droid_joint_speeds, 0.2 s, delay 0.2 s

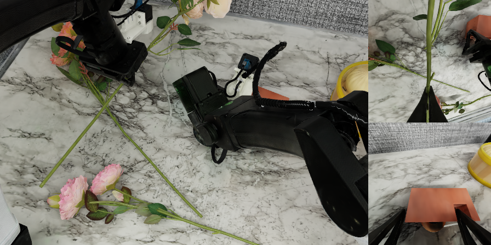R joints 48 136 93 -12 49 47, 447 14 37, 82 -23 -53, -26 -97 2, 92. L joints -8 102 82 -57 8 4, 371 230 131, 20 -16 -97, -23 -97 12, 2. Camera -116 -6 711, 58 15 -80, 26 -97 0

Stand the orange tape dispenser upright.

[0.00, 0.00, -0.01, 0.00, 0.00, 0.00, 0.00, 0.00, 0.00, 0.00, 0.00, 0.00, 0.00, 1.00]
